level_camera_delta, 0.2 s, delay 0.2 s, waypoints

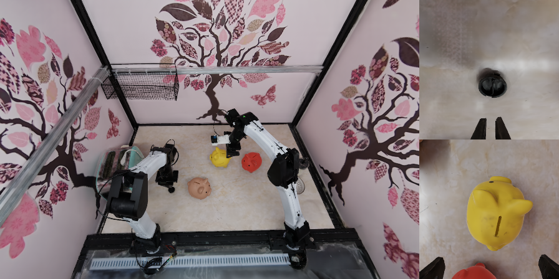R 93 724 545, -28 96 7, -7 -9 99, 89. L -207 820 380, -3 99 -12, 100 4 2, 8. Camera 883, 0 76 65, 100 0 0

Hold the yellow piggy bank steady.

R475507511495512513501 L505490518512498497498
